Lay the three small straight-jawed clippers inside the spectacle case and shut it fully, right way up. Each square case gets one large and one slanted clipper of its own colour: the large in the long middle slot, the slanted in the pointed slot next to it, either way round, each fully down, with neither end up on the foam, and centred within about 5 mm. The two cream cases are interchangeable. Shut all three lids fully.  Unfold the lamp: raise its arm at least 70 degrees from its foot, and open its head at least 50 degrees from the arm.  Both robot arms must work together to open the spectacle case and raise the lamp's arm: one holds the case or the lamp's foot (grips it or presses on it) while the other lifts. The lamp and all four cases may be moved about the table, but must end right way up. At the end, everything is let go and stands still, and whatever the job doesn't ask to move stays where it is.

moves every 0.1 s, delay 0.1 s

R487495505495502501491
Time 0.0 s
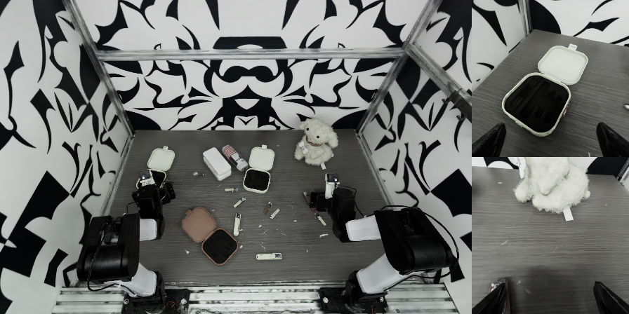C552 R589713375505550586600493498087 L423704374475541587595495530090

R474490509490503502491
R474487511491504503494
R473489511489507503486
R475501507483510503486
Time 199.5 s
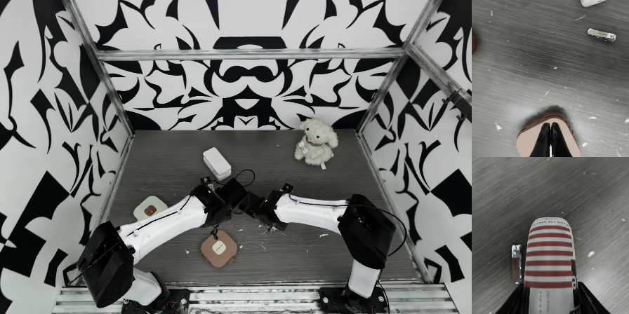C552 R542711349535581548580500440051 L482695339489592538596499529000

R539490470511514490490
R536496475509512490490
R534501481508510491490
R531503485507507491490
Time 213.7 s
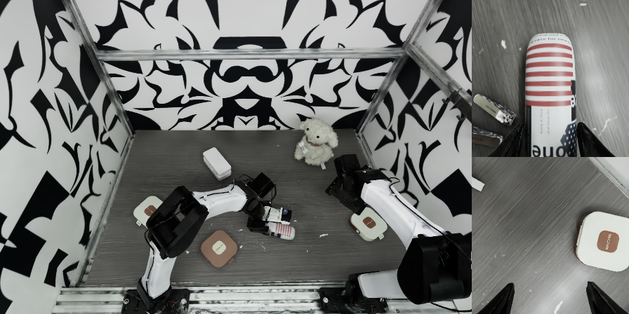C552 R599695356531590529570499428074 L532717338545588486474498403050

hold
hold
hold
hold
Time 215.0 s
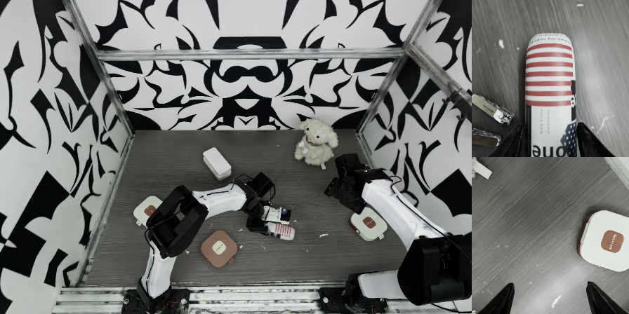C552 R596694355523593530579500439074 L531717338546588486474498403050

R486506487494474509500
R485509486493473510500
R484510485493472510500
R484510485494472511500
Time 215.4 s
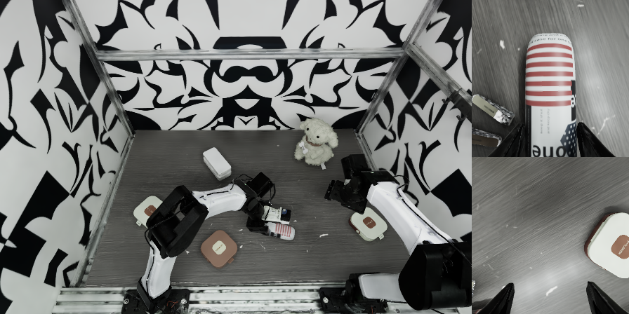C552 R592696353507596528592505462074 L532717338546588486474498403050

R483510484495472511500
R483510483496472511500
R482509484498471512500
R482509484500471512500
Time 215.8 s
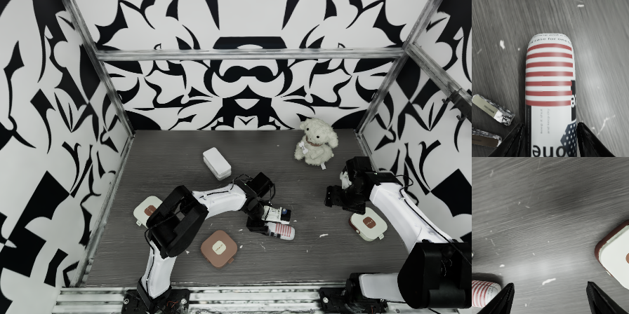C552 R589698350494597524598510483074 L532717338546588486474498403050

R481508484501472513500
R481507485503472513500
R480506486505472514500
R480505487507473515500
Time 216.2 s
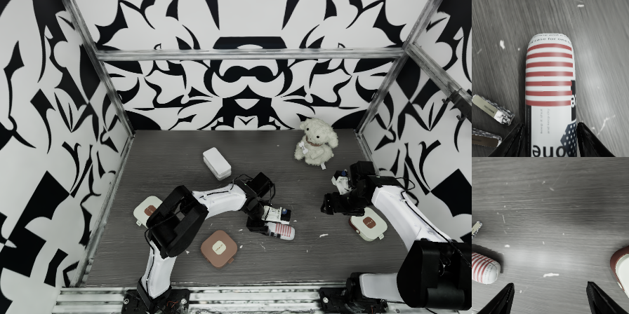C552 R585701345479596519598520507074 L532717338546588486474498403050

R480505488509473515500
R480503490511474516500
R480503490512474516500
R479502491514475517500
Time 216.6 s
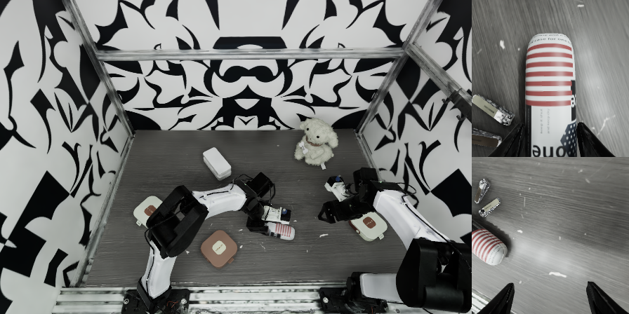C552 R581704341461591517589532534074 L532717338546588486474498403050

R479502490515475517500
R478502490516476517500
R479501490518477517500
R478501491519478517500
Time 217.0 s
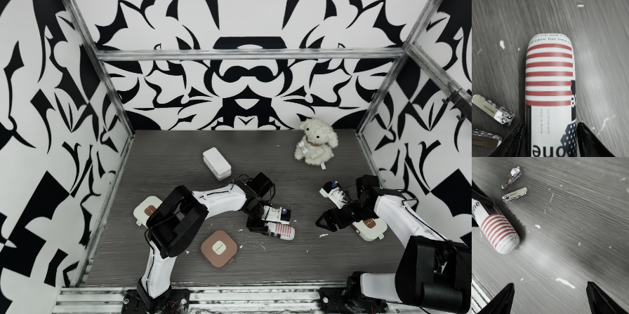C552 R577706338448584517576536553074 L532717338546588486474498403050

R479500491521479517500
R479499492522480517500
R480498491523482518500
R480498492524483518495
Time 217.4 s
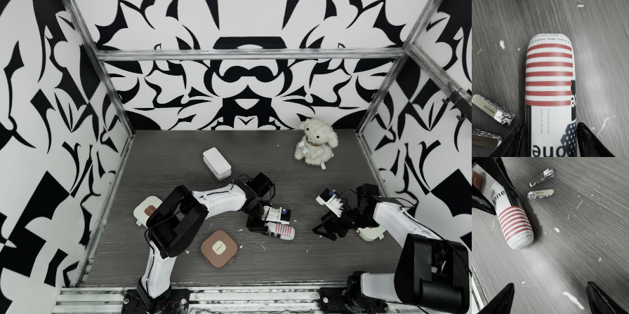C552 R572708335435574519560534572074 L532717338546588486474498403050

R480498492525485518495
R480497492526485518495
R481497492526486518500
R482496493525487517500
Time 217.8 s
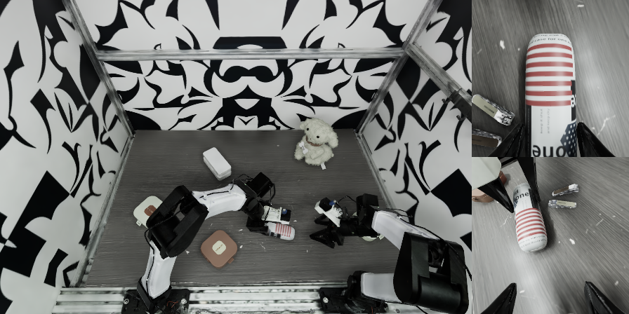C552 R568710332424561523545524586068 L532717338546587486474498403050

R484496493523489516500
R486494495520491515500
R489495495517493513500
R490496495515494513500
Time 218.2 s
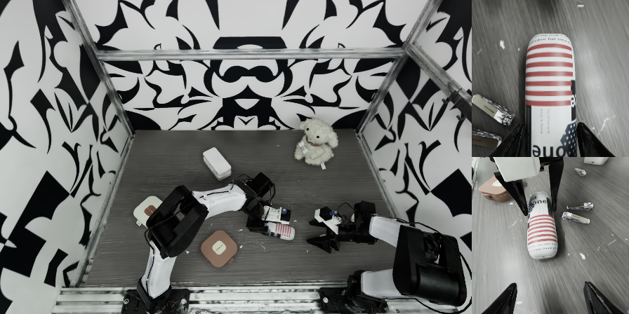C552 R565711330416549524533511594068 L532717338546587486474498403050

R491498494513495512500
R491498493512495512500
R492496494510497511500
R494494495507498509500
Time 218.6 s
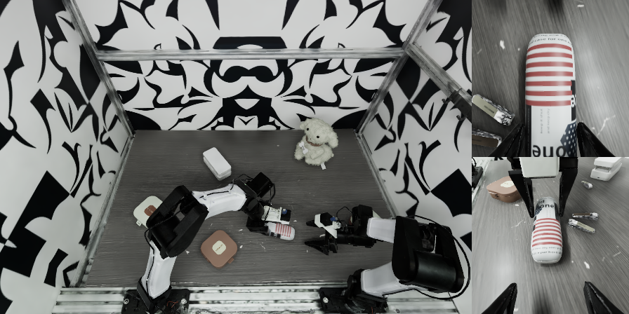C552 R563713329412542524527502596068 L532717338546587486474498403050

R496493496504500508500
R496493496502500507500
R496493495500501507500
R496494494500501507500
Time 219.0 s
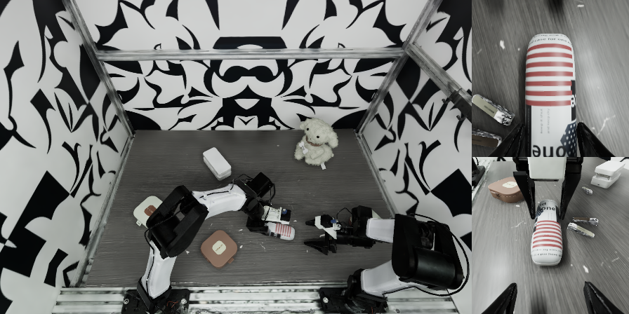C552 R562713329411539524526500597068 L532717338546587486474498403050

R497495495499501507500
R498495497500501505500
R499496499
hold
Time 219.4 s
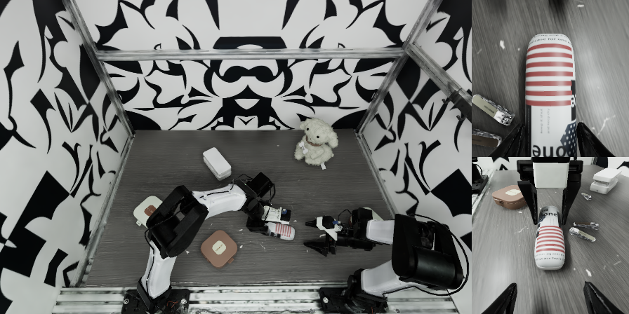C552 R562711328410535525527501596068 L532717338546587486474498403050

hold
hold
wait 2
R495508501
R490516502500499499500
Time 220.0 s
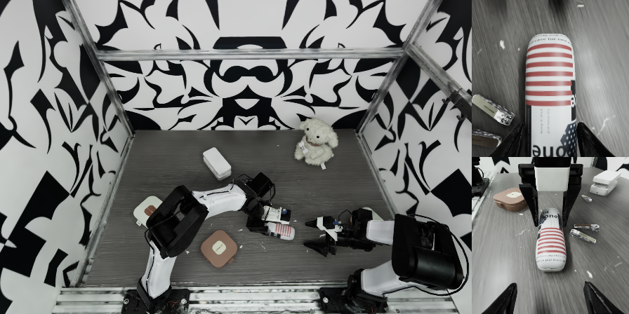C552 R561712328410534525527501596068 L532717338546587486474498403050

R486520505
R486520509
R491515512
R492510515503501498500
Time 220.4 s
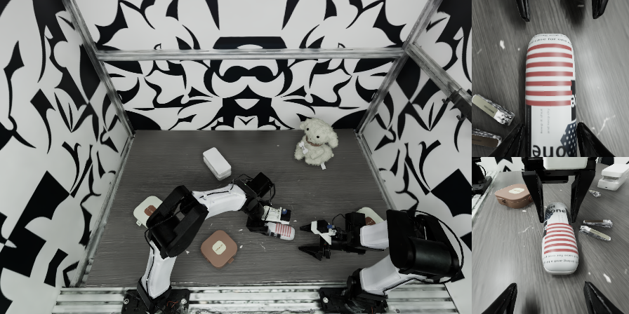C552 R557718327409534523526505597068 L532717338546587486474498403050

R492507515503501497500
R491506512502501497500
R494505510502502497500
R495505510501502497500
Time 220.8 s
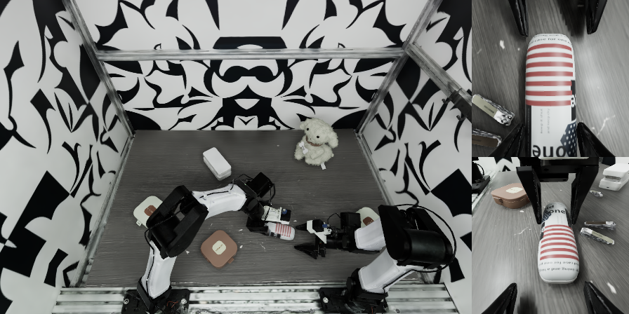C552 R554718328408533522525504597068 L532717338546588486474498403050

R494505510501502497500
R492506509501502497500
R492506508501502497500
R495504508501502497500
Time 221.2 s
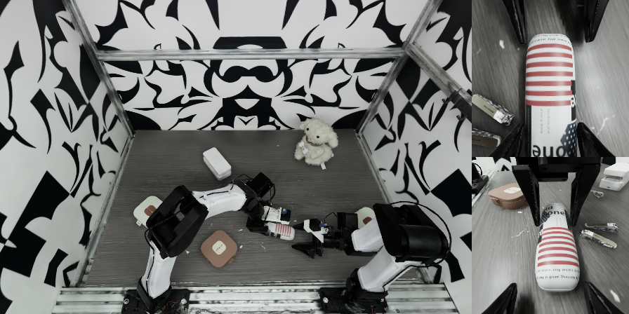C552 R552719329408534522525504597068 L531717338546588486474498403050

R498502509502502497500
R500502508502502497500
R500503507502501498500
R500503506502501498500
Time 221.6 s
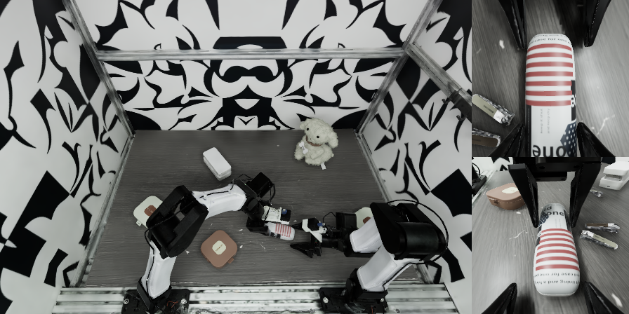C552 R552719330409534523526504597068 L531717338546588486474498403050

R500503506502501498500
R500502505502501498500
R500501504
R500501503
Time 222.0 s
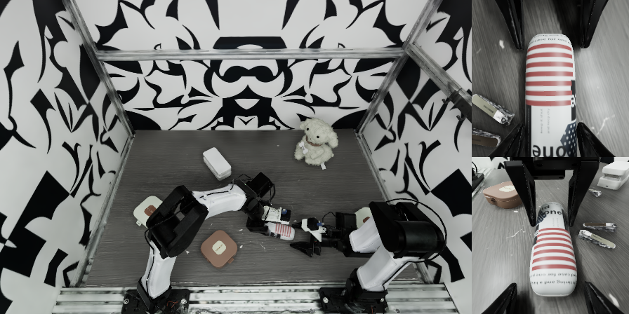C552 R552720331409535524527502596068 L531717338546588486474498403050

hold
hold
hold
hold
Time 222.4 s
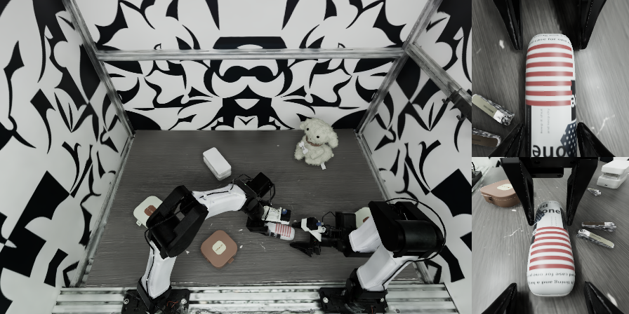C552 R552720331410535525527502596068 L531717338546588486474498403050

hold
R499500499500500500460
R499500499500500500460
R500500499500500500460
R500500499500500500460
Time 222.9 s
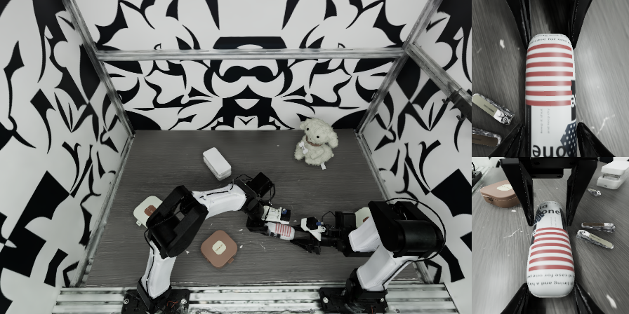C552 R552720331410535525527502596043 L531717338546588486474498403050

R500500499500500500460
R500500499500500500460
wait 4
L501498499508501498490
L502497497515501496490
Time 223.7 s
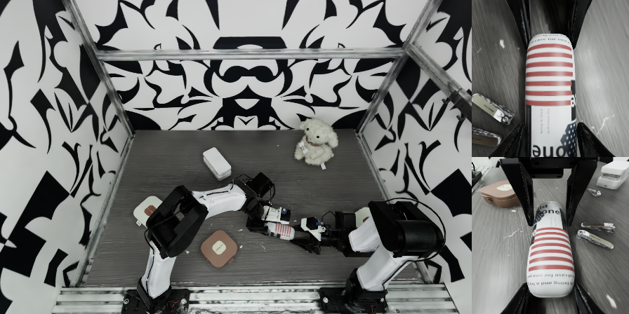C552 R551720331410535524526500597043 L531717338547587488475500403050

L501495498522500495490
R502501499496501501490 L503493500527501494490
R503501500493503501490 L505493503531503494490
R503502501492504501490 L506493503532504494490
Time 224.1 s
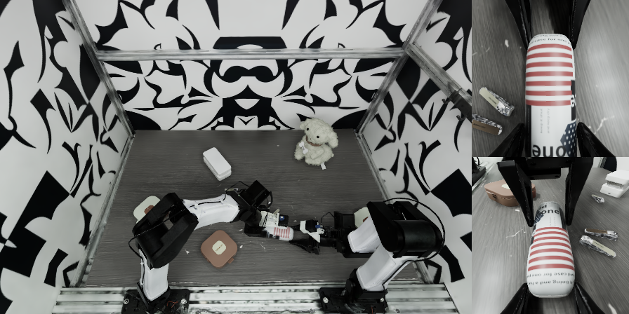C552 R551720330409534522524500597044 L530715335552585508478522405050

R503501504497503500490 L505493505531503494490
R503501505 L504494505531503494490
R502501504 L504494504531502494490
R502501504 L503495503531501494490
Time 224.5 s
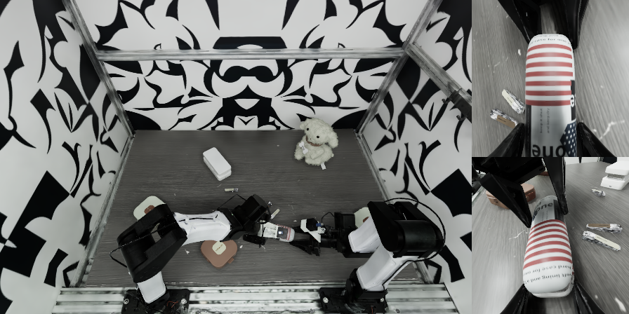C552 R551720330409534523526506596043 L530713334558576530478550416050

R501501504504500498490 L502496502530500494490
R501501504504500497490 L502497501529500494490
R500500504504499498490 L501497500529500494490
R500500503504499498490 L501498500528500494490
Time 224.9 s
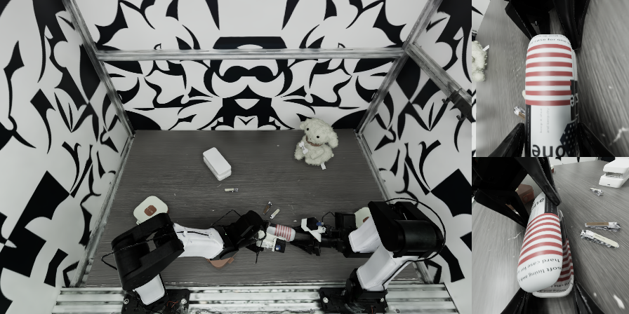C552 R551720330409534523526506596043 L530712333562563547482570431050

R500500503504499498490 L502499501521500496490
R500500503504499498490 L502499503513500498490
R500500501503500499490 L502500503508500500490
L502501501505501500490
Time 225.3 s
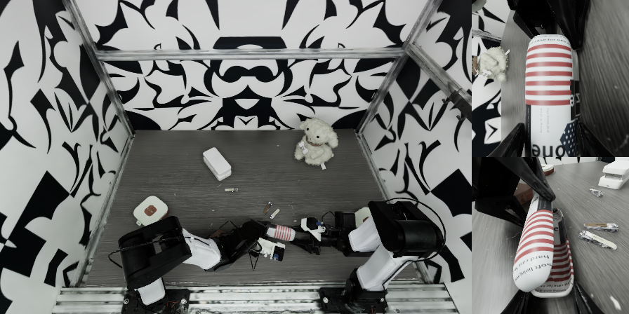C552 R551720331409534523526503597043 L530712333564553555485579441050

L503501500505501500490
R500501498 L503502500504501500490
R500501498 L502502499
R499500497 L502501499
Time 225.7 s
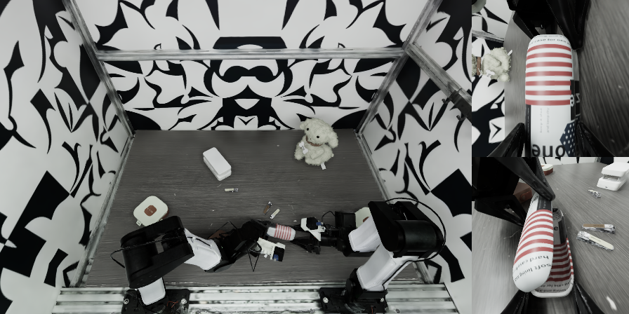C552 R552720331410535524527501596043 L530712333565551557484581444050

R499499497
R499499498
R499499498
R498499498
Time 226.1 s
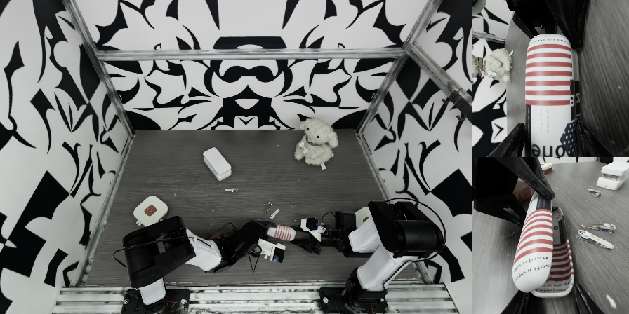C552 R552720331410535525527500596043 L530712333564551557484582445050

R499499498
hold
L501500500499500500514
L500501500499500500514
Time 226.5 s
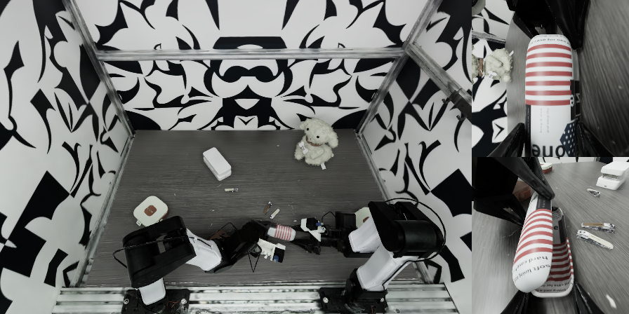C552 R552720331410535525527501596043 L530712333564551557484582445050

L501500500499500500513
hold
hold
hold
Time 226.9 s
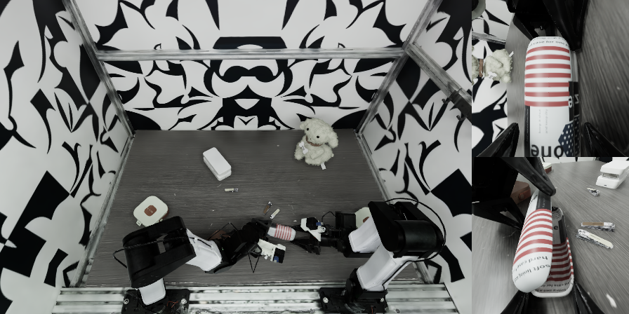C552 R552720331410535525527502596043 L530712333565551557483582445063

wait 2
L493496496
L487491490
L483480487
L482472485
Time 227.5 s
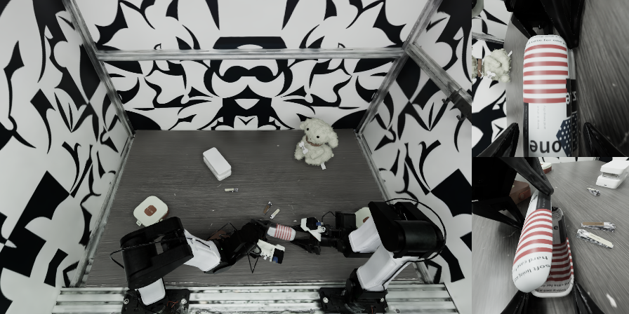C552 R552720331410535525527502596043 L528708331565551556483582445063

L484466490499498500500
L482467495498497502500
L470486500493496508500
L460499505488495511500
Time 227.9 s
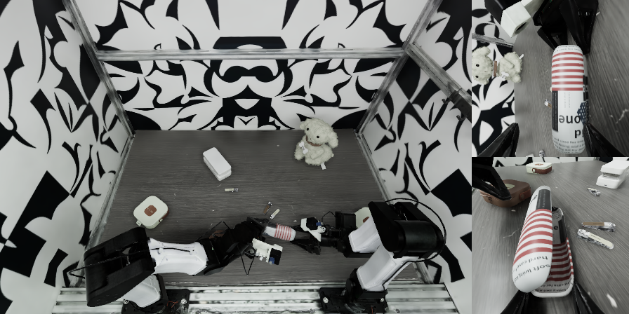C552 R552720331410535525527502596043 L524697329565551556484581444063

L457510506486495512500
L454517505484495514500
L455517502482496513500
L461513501484497511500
